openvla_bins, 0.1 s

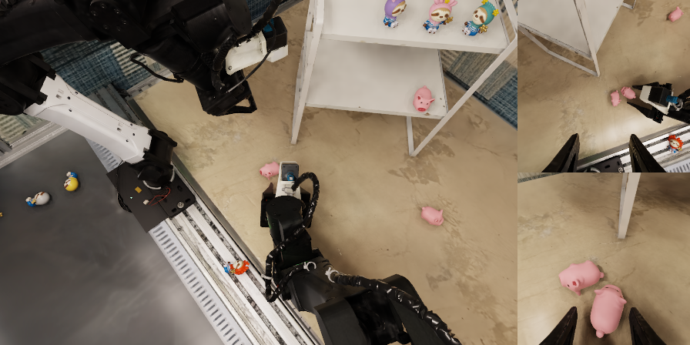R 55 35 722, 0 -58 81, 100 2 1, 51. L -23 -124 537, 50 19 84, 33 86 -40, 44. Camera 700, 0 -42 -91

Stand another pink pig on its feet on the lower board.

128 128 131 126 129 128 136 128 128 128 128 128 128 120
